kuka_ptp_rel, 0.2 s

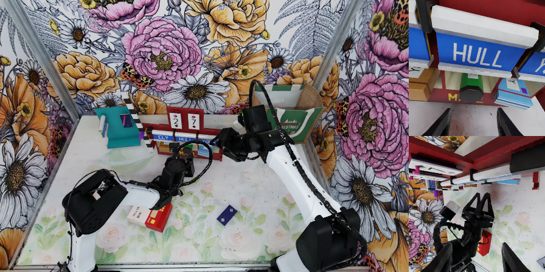R joints 16 87 83 -46 -27 44, 355 -115 254, 42 61 -67, -11 -70 -71, 56. L joints -44 116 55 43 -30 -21, 428 10 99, 94 -21 -27, -16 -97 20, 54. Camera -135 -58 885, 65 -1 -76, -1 -100 1

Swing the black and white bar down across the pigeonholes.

R: GRIP(56.0)
L: PTP_REL {A1 6.23, A2 -7.32, A3 -8.76, A4 5.14, A5 9.71, A6 -13.50}
L: GRIP(54.4)
